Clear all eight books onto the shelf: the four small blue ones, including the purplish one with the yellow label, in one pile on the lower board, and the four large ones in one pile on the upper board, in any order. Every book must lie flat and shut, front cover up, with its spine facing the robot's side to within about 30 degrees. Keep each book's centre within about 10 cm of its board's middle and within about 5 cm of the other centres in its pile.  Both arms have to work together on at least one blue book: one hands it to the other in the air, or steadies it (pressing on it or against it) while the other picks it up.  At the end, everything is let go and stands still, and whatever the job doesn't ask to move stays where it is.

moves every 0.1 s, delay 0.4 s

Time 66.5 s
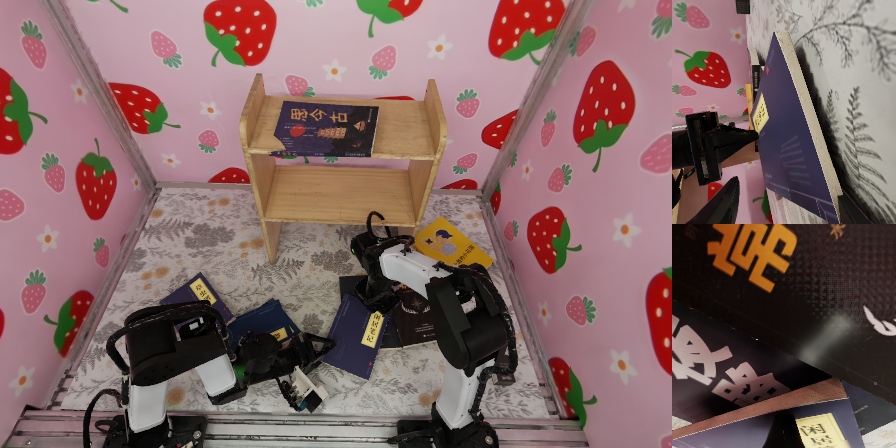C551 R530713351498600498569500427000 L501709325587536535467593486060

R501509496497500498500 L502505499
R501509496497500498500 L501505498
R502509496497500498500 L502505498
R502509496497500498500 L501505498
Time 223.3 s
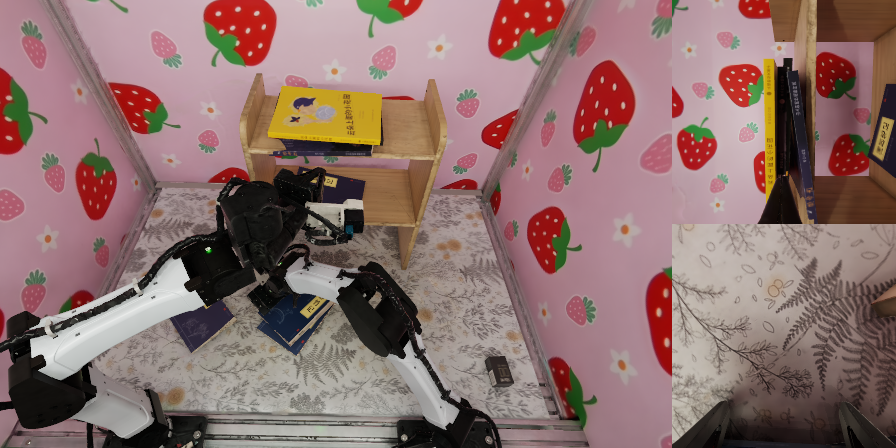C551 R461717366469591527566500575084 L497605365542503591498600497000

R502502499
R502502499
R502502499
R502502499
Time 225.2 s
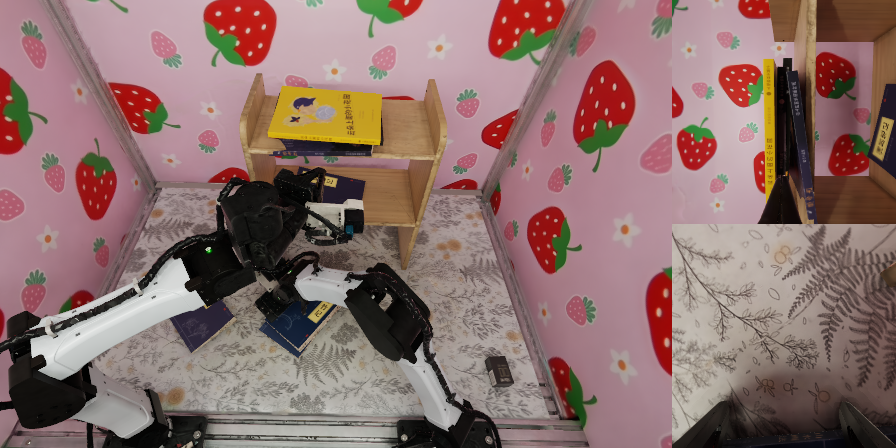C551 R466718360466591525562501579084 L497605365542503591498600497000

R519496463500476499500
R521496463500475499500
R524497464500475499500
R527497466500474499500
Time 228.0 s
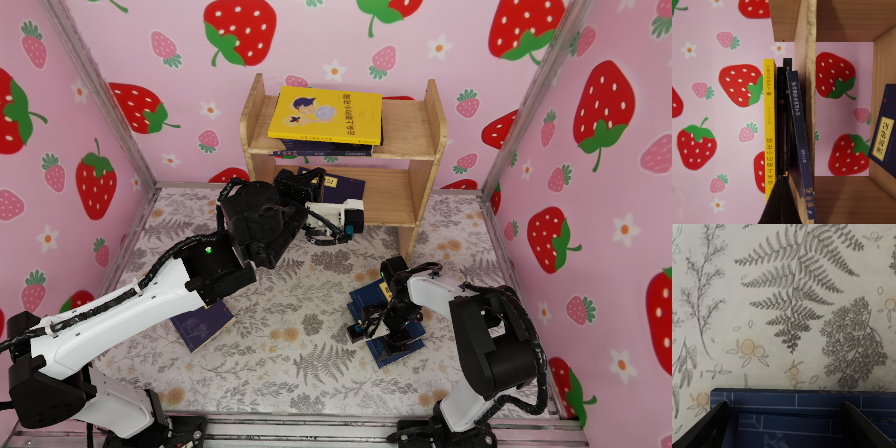C551 R529714331463591480457502590084 L497605365542503591498600497000

R503469504496514502492
R506473505493526504492
R508479507488537506488
R506482509486543507492
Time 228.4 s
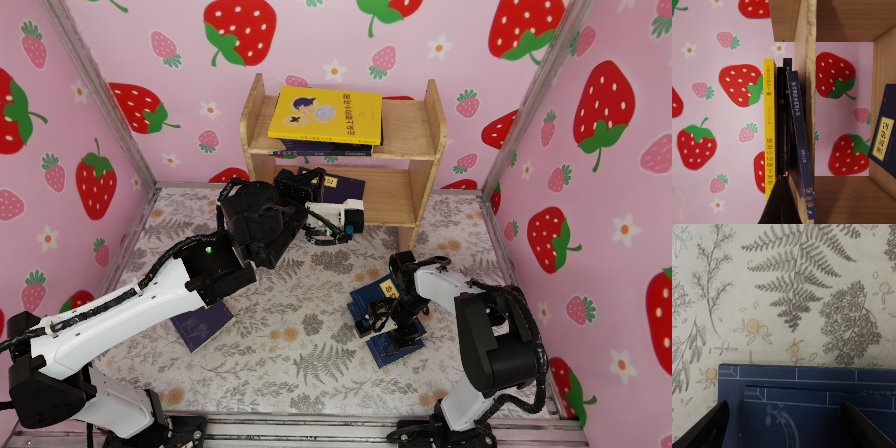C551 R531710332463590478456504590084 L497605365542503591498600497000

R504485508485546508489 L516519500499506502514
R503485509485548508492 L532538499498512505508
R503485513486549509489 L547563497497519508512
R503484517487549509492 L557576493496524510506
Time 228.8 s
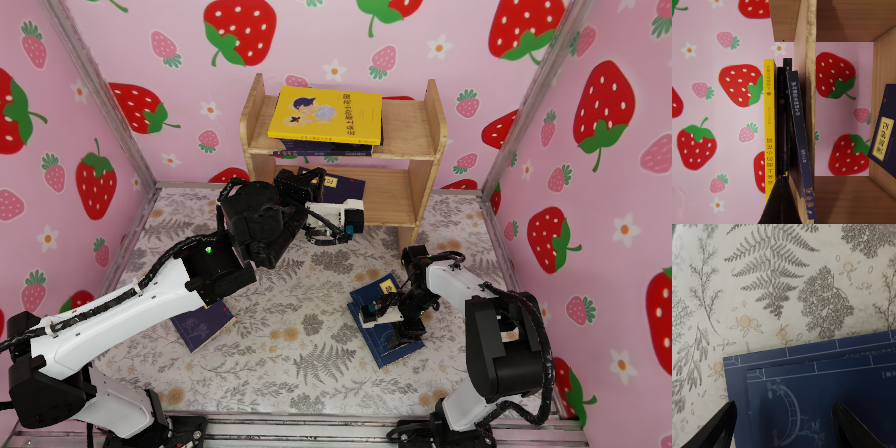C551 R536707335456588483485511598069 L497605365542503591498600497000

R504485518488549509489 L556577484496528509514
R504485519488549509492 L553571478497529507510
R505485519488550509489 L546566470497530505514
R505485521488550509492 L542565467497530503510
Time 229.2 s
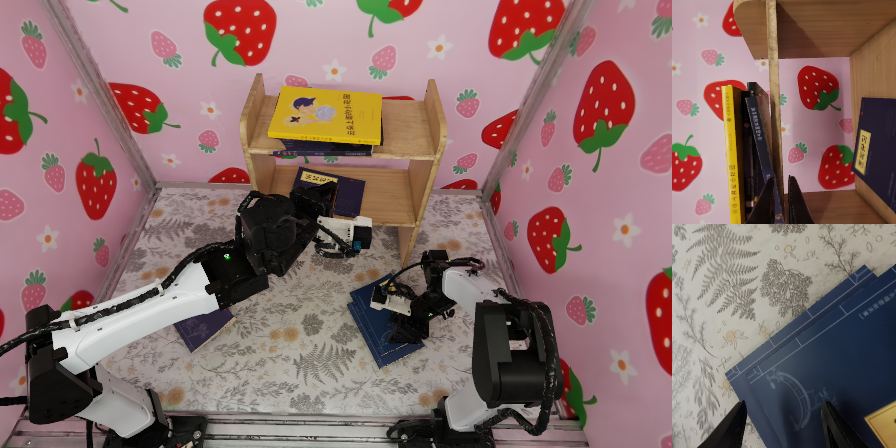C551 R539706336448585491525526593056 L505619366550510586492599493013

R506485522489550509488 L535566461496531503514
R507485523489550509492 L531566458496531503509
R509485524489551508489 L523564453495531502514
R510485524489551508492 L519561449495531501510
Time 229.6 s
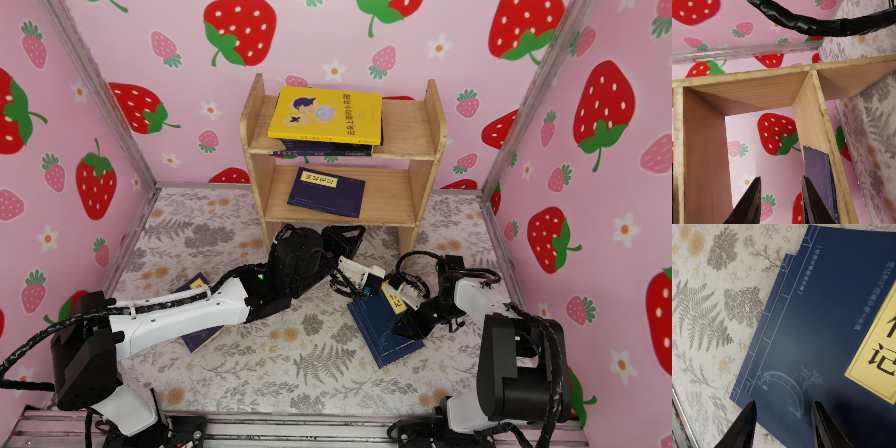C551 R543706339443582505564540566042 L518648361568524569477597489032

R513486524489552507488 L512555450495528500511
R515487524489552506492 L508548453495526499506
R516488524489552505489 L506539463497520498505
R517488525489552505493 L506534473499515497500
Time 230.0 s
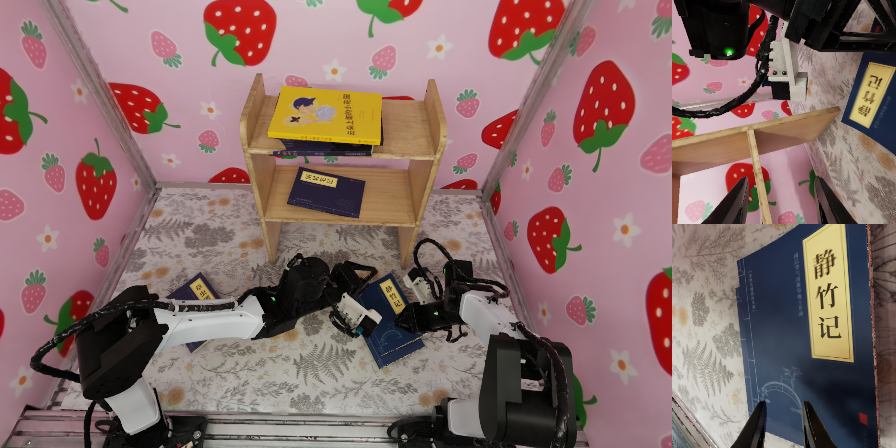C551 R546705341445581520583552522027 L524674350582535546467594487050

R517489523490551504493 L506518483501510496500
R516488522491549504500 L506505489502507496500
R511487519496535502500 L505493493502505496500
R508485518501522501500 L505492495502504497500
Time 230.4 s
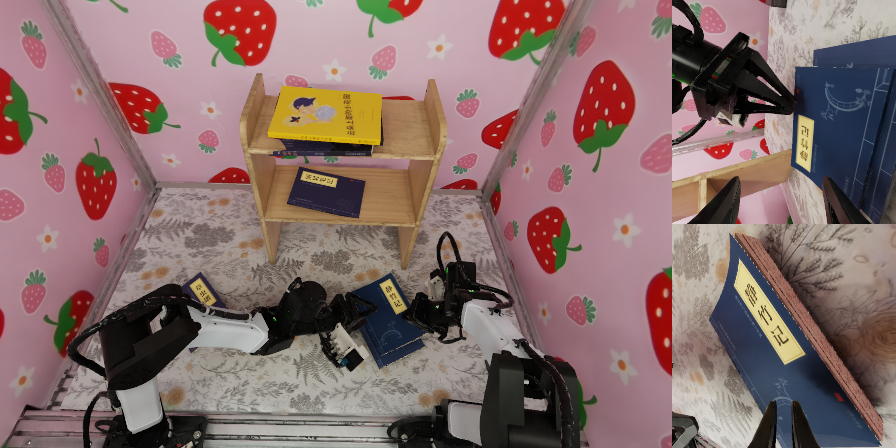C551 R550705344454583532579555471012 L524693338588540525462591487059

R505484517505512500500 L504496495501504498500
R503483517507506499500 L503497495501504499500
R502482517508503499500 L502498496501503500500
R501482517509502498500 L502499497
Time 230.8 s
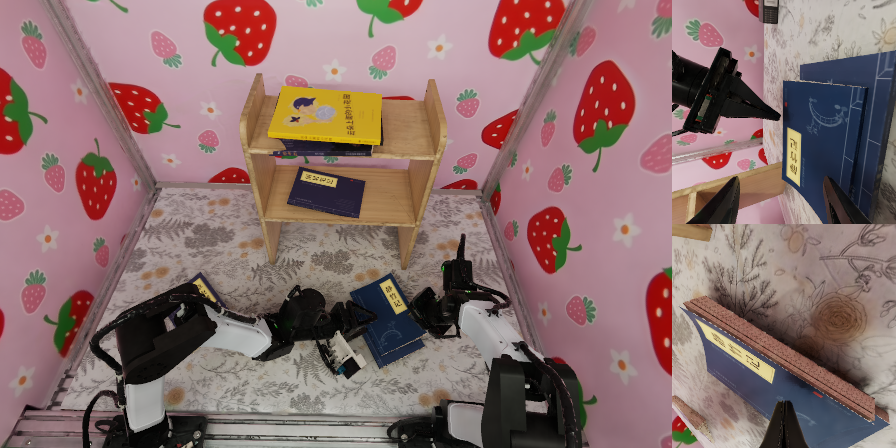C551 R554706346466588535556548432003 L525696336590538522463592489060

R501483515508501499500 L501500498
R501488511506500499500
R501495506503500499500
hold
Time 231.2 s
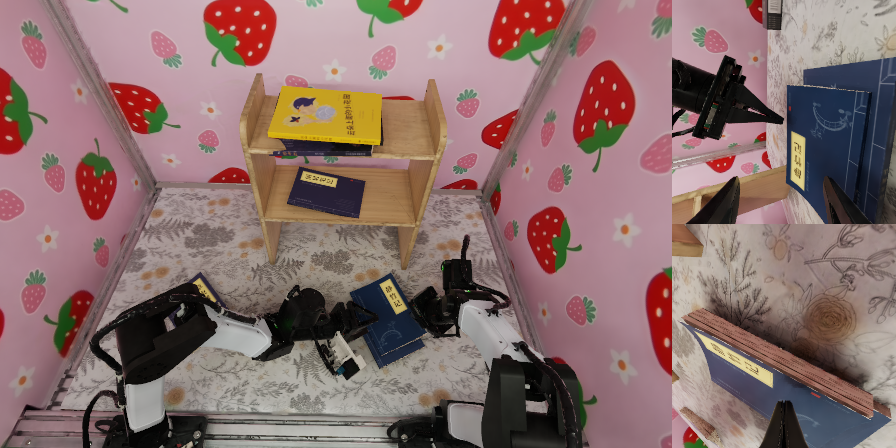C551 R554706347468587536552548430003 L525696335591537520464593491060

hold
hold
hold
hold
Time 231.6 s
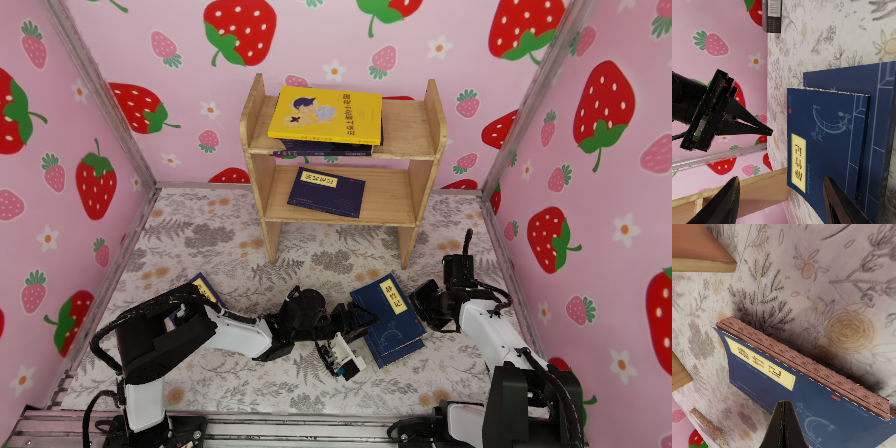C551 R555702350469585542552552433003 L526696334591537519464593491060

L501498501
L501498501
L501498501
L501498501
